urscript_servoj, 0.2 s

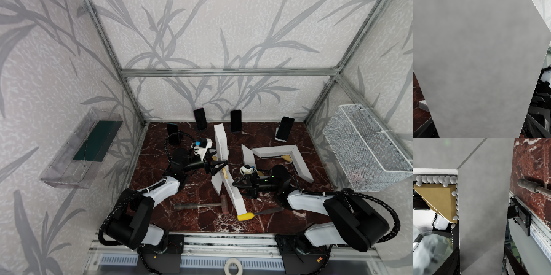R joints 29 84 22 55 -64 98, 192 -23 182, -6 100 -6, -26 -7 -96, 41. L joints -23 84 38 49 51 -18, 303 32 260, 26 -96 1, -92 -25 29, 86. Camera -89 80 892, 62 3 -79, 1 -100 -3
servoj([0.5116, 1.4696, 0.3773, 0.9594, -1.1135, 1.7160]) # right
rq_move(139) # right
servoj([-0.3974, 1.4662, 0.6587, 0.8560, 0.8882, -0.3172]) # left
rq_move(15) # left

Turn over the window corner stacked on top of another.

rq_move(182) # right
rq_move(27) # left
